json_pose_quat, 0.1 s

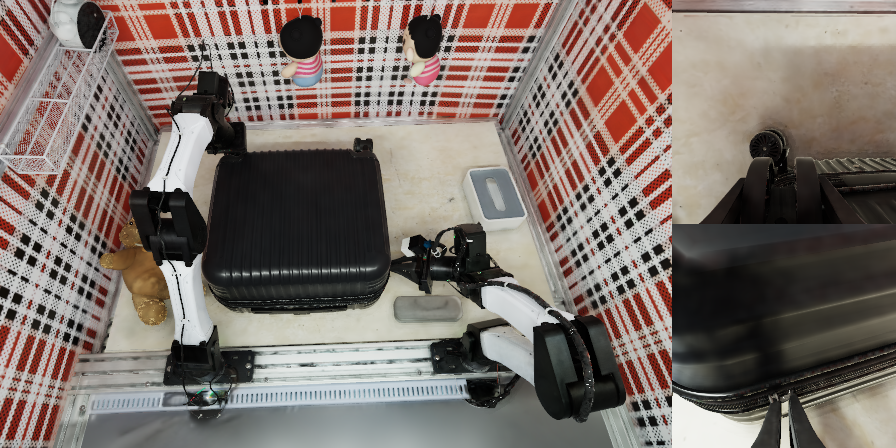R 195 -128 105, 25 90 -35, 96 -28 -4, 8. L 510 260 183, 42 -2 -91, -1 -100 2, 44. Camera -166 17 930, 50 -1 -86, -4 -100 -1
{"right": {"position": [0.195, -0.128, 0.105], "rotation": [0.355, -0.663, -0.486, -0.446], "gripper": 0.008}, "left": {"position": [0.510, 0.260, 0.183], "rotation": [0.010, 0.976, -0.004, 0.215], "gripper": 0.044}}

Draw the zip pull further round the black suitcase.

{"right": {"position": [0.173, -0.128, 0.100], "rotation": [0.360, -0.688, -0.488, -0.400], "gripper": 0.000}, "left": {"position": [0.512, 0.257, 0.183], "rotation": [0.012, 0.976, -0.007, 0.218], "gripper": 0.000}}
